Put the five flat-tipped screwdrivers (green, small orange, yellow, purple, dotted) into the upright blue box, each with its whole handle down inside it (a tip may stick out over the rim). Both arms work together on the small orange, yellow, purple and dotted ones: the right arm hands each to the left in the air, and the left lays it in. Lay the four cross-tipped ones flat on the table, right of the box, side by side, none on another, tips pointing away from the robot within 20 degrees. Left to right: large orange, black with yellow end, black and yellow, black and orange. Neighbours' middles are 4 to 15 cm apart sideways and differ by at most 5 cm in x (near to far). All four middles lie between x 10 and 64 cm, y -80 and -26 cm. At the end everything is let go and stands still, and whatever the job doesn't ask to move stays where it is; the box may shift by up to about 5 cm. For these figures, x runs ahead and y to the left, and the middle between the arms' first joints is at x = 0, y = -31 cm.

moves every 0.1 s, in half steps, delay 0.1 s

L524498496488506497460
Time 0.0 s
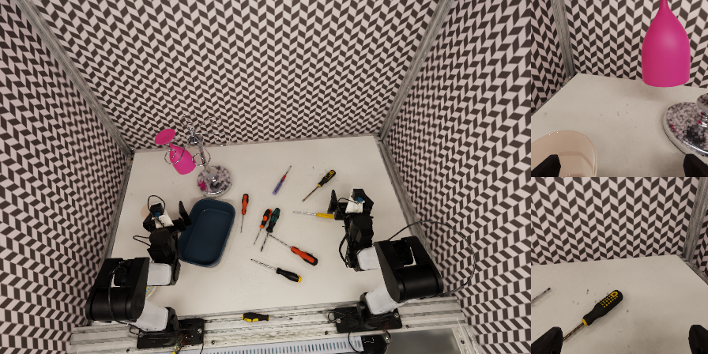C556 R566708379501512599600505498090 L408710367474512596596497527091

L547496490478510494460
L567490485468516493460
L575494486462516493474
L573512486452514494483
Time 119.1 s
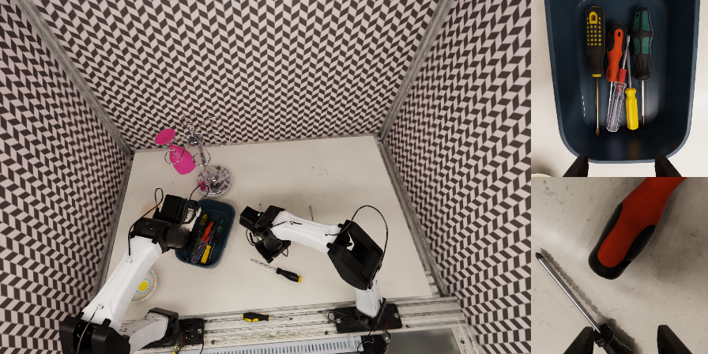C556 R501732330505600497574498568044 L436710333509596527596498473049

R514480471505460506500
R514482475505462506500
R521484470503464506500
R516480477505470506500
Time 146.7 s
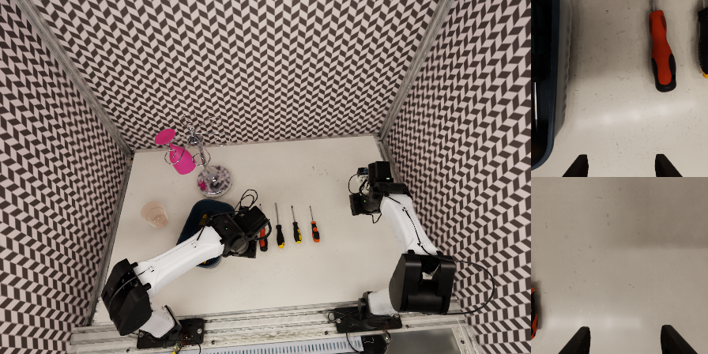C556 R575712367498594533600500506049 L476715329502597522599500490049

hold
hold
hold
hold
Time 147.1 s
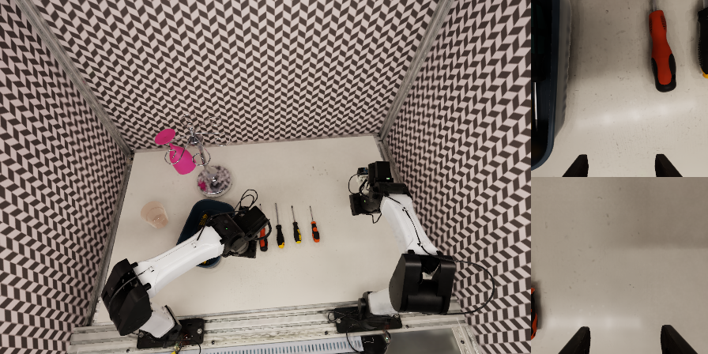C556 R575712367498594533600500506049 L476715329502597522599500490049

hold
hold
hold
hold
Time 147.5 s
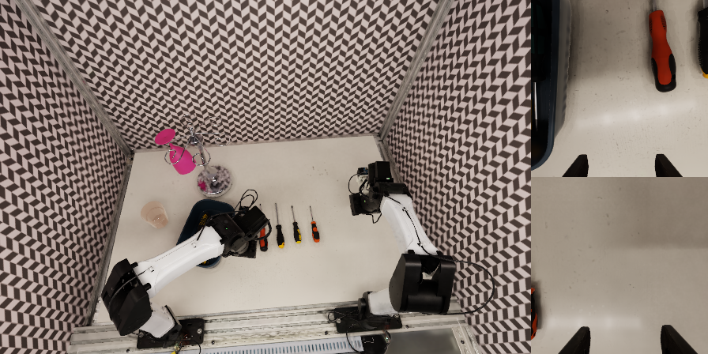C556 R575712367498594533600500506050 L476715329502597522599500490049

done
